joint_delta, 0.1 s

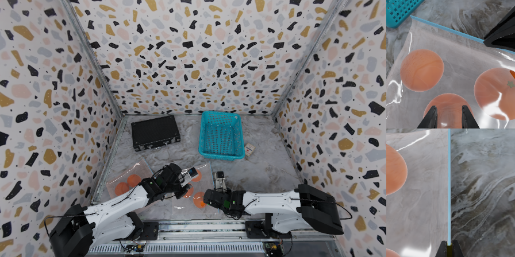R joints 72 81 35 -22 34 63, 169 -73 51, 62 13 -77, 8 -99 -10, 6. L joints -47 64 31 -15 12 12, 180 62 104, 31 -62 -72, -89 -45 1, 23. Camera -105 64 882, 64 -3 -77, -1 -100 2

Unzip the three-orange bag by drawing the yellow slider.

R408524496583410415494 L507498486481491510499
